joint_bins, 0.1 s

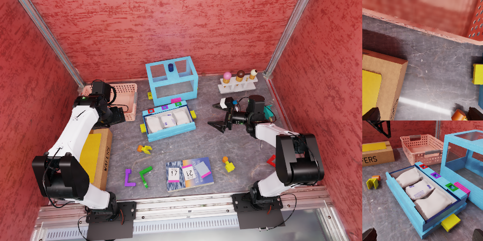R joints 0 90 41 19 -66 -27, 347 -153 167, 36 91 -22, 93 -37 1, 88. L joints -4 91 79 -60 -8 -18, 348 302 164, 32 12 -94, 26 -96 -3, 81. Camera -119 4 887, 53 -1 -85, -6 -100 -2

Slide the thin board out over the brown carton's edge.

128 128 128 128 128 128 255 148 129 133 119 137 150 247
